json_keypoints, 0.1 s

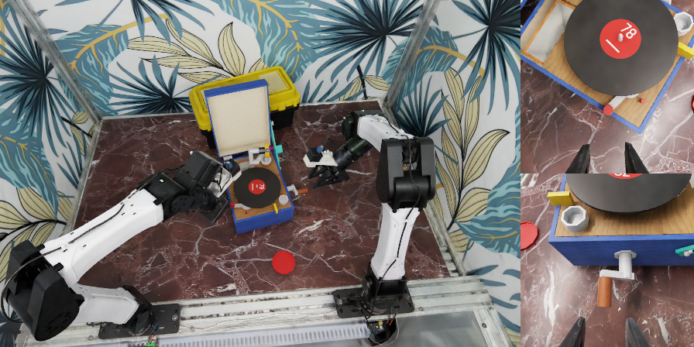R 334 -197 98, -21 69 -69, 97 21 -9, 36. L 250 76 160, 35 -35 -87, -73 -69 -1, 32. Camera -139 -7 882, 55 -3 -84, -8 -100 -1
{"right": {"points": [358.9, -279.9, 181.1, 306.4, -202.5, 100.8, 361.1, -191.0, 95.8]}, "left": {"points": [208.6, 117.6, 264.4, 231.5, 57.8, 159.6, 269.2, 93.4, 160.4]}}

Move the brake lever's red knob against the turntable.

{"right": {"points": [354.8, -270.5, 170.0, 303.4, -192.8, 89.5, 357.8, -182.3, 84.1]}, "left": {"points": [214.2, 112.4, 249.7, 236.8, 52.6, 144.9, 274.3, 87.8, 145.6]}}
